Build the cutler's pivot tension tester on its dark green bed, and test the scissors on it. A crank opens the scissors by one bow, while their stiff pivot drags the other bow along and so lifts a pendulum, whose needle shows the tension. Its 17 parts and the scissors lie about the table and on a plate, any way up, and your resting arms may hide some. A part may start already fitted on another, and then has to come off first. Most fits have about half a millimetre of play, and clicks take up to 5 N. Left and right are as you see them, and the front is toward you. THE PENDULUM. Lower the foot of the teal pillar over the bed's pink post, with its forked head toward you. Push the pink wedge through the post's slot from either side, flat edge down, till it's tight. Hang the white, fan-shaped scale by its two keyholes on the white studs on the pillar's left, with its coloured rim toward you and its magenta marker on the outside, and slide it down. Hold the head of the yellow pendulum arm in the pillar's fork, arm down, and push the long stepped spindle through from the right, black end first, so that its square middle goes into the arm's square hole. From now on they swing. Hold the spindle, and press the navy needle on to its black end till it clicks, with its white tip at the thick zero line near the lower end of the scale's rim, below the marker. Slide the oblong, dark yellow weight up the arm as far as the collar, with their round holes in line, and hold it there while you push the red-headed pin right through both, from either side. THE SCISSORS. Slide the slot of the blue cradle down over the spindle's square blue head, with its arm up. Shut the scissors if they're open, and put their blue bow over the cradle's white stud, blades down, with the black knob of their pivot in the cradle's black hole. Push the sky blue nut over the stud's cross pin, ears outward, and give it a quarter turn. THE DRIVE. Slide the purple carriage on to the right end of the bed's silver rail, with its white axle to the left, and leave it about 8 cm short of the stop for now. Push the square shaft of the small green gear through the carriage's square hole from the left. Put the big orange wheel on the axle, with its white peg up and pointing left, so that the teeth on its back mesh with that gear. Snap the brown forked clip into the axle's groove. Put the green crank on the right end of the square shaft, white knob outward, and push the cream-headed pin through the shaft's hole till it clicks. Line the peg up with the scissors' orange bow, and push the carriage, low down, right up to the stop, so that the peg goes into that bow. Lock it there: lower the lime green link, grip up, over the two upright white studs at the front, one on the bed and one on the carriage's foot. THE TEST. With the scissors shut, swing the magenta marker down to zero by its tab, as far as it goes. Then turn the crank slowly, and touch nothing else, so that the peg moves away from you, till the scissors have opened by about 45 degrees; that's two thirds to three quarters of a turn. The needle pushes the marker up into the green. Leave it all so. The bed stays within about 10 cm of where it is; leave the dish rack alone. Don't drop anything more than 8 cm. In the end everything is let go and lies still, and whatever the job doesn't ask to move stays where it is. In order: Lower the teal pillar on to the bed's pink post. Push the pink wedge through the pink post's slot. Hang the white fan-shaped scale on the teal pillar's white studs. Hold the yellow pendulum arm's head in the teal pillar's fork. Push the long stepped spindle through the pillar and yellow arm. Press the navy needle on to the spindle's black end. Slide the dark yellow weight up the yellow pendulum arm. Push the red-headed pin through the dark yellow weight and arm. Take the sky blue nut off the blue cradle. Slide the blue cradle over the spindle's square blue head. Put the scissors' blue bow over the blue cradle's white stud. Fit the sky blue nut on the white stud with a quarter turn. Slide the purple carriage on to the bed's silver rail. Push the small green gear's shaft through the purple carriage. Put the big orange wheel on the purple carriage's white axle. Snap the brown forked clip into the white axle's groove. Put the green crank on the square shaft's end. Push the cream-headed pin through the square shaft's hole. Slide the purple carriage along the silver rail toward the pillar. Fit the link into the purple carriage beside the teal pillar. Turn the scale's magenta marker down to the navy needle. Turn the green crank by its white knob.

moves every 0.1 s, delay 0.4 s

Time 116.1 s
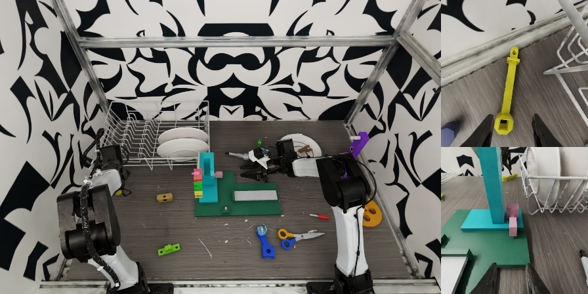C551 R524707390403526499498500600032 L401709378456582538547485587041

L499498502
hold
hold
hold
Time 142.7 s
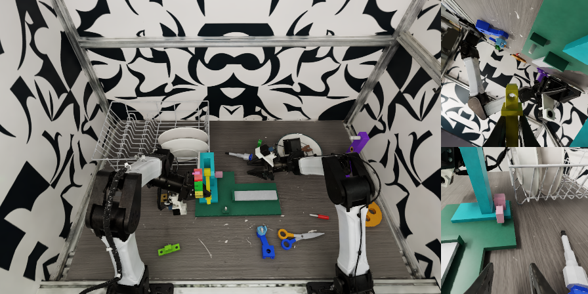C551 R535708398405530510511501599041 L495691357594531486497549587012

R527511522500509496500
R518512515499507498500
R511511510499504498500
R506508506499503499500
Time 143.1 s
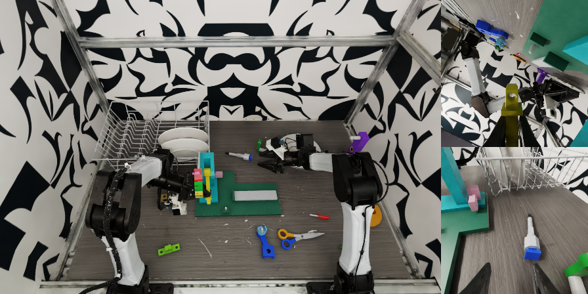C551 R545708406408533522523498597045 L495691357594531486497549587012

R504506505
R504506505
R504506505
R504505504
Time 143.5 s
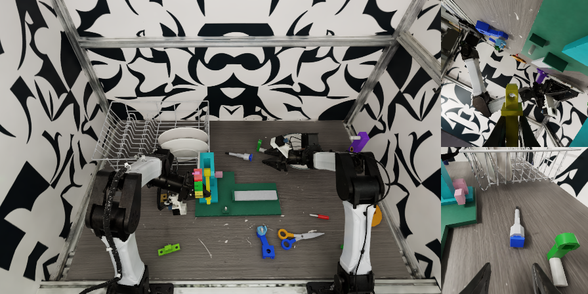C551 R549709409410535527528498596045 L495691357594532486497549587012

R503502503
R503499503
R501498502
R500498501
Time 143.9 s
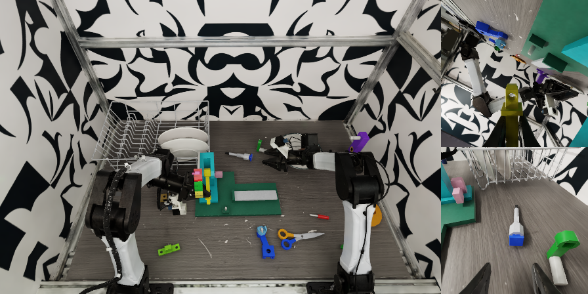C551 R550711409411536527529499596045 L495691357594532486496549587012

hold
hold
hold
R494502504
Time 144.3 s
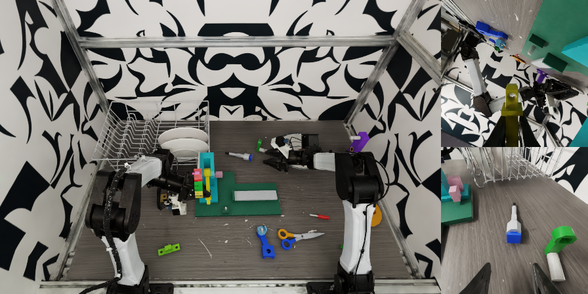C551 R550711410411536528530498595045 L495691357594532486496549587012

R488504508499501501500
R483507509
R479510507
R475510504
R474509505
R475508505
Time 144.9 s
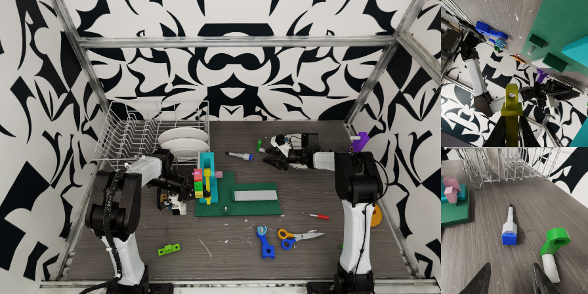C551 R550711412411535530531498595045 L495691357594532486496549587012

R476508506
R476508505
R476508505
R476508504500499500500
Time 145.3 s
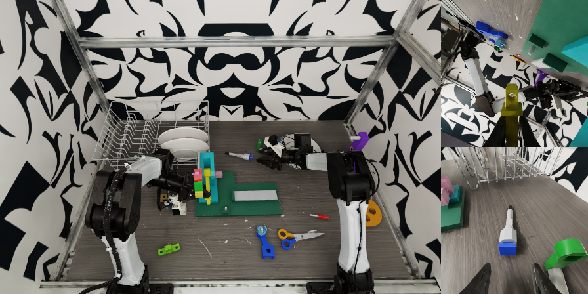C551 R543714415411535529531499595045 L495691357594532486496549587012

R476509503
R483507501
R489504499
R494502499
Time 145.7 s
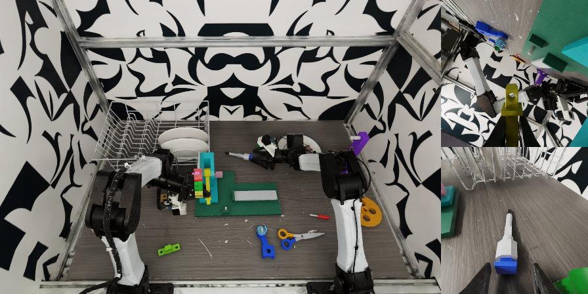C551 R538716416411535529531499595045 L495691357594532486496549587012

R495501500
R495501499
R495501499
R495501498
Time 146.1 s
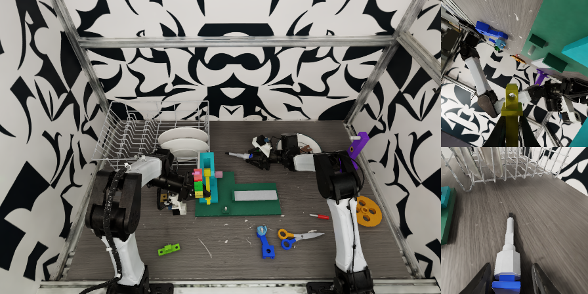C551 R534718417411535529531500595045 L495691357594532486496549587012

R496502498
R497502499
hold
hold
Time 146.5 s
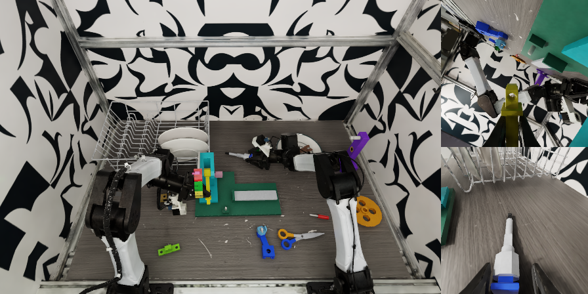C551 R533718417411535529531499595045 L495691357594532486496549587012

hold
hold
R500499500500500500467
R500499500500500500467
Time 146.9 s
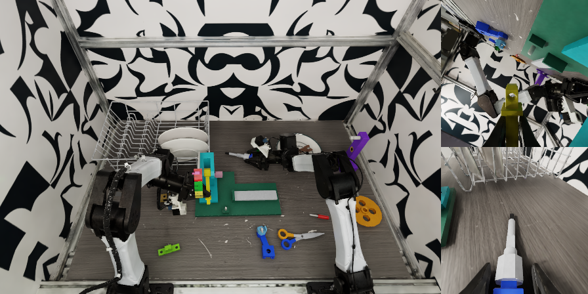C551 R532719417411535528530500595045 L495691357594532486496549587012

R501499500500500500481
R500499500500499500487
R500499499500499500487
R500499499500499500487
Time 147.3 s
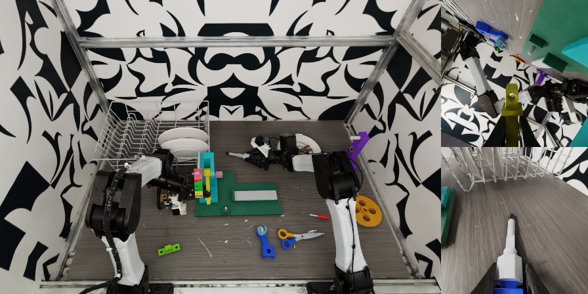C551 R532719417411535529530499595026 L495691357594532486496549587012

R501500499
hold
hold
hold
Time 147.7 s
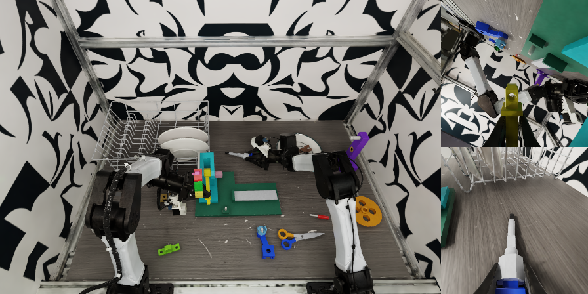C551 R532718417411535529530499595026 L495691357594532486496549587012

R500487499
R499474499
R498460493510497500490
R497445487519495500490
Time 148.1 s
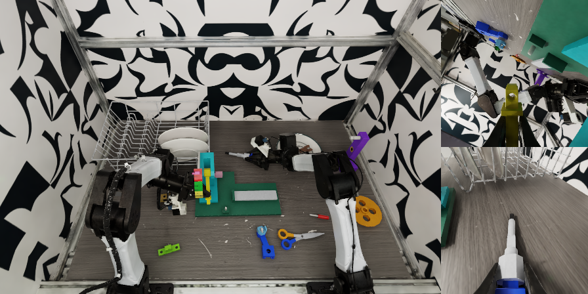C551 R532719417411536528530500595026 L495691357594532486496549587012

R497433470533491501490
R495427458543488501490
R494429447548485501490
R492432443549484501490
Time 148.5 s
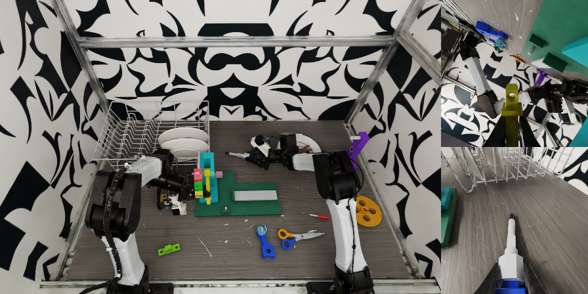C551 R532717416411536528529499596026 L495691357594532486496549587012

R493434441550483501490
R494436439549484501490
R495439440548484502490
R496442440545485502490
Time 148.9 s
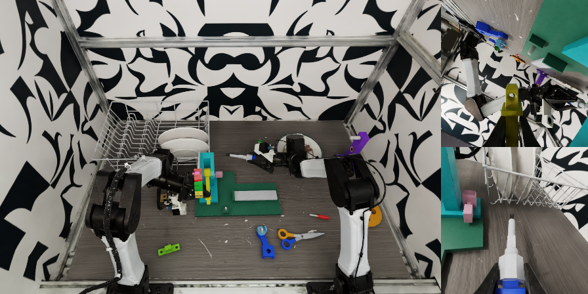C551 R532702402409529528519469593026 L495691357594532486496549587012

R495450449539488501490
R495457456533491501490
R487470470522494501490
R481483479511496501490
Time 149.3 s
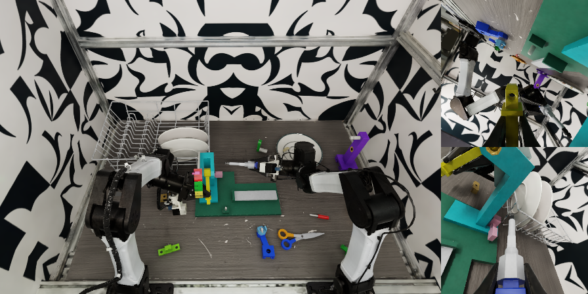C551 R531685381404517522504430571026 L495691357594532486496549587012

R485492488505499501490
R493494494503501501490
R501494500503503501490
R502495500502503501490
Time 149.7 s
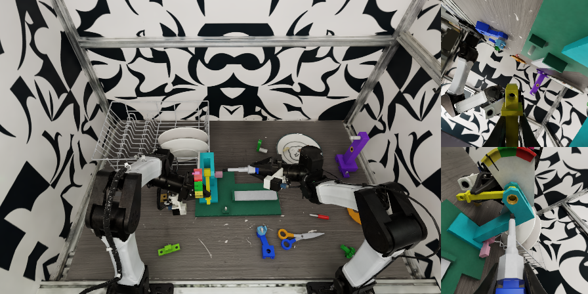C551 R527675370402511516499415552026 L495691357594532486496549587012

R502496500502503501490
R502496500501503501490
R502496499
R502495499
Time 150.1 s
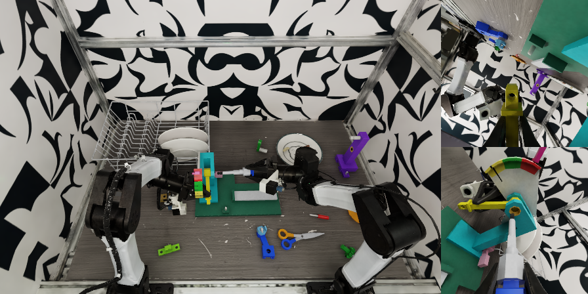C551 R525675369402511514498414551026 L495691357594532486496549587012

R501494499
R500495500
R500498500
hold
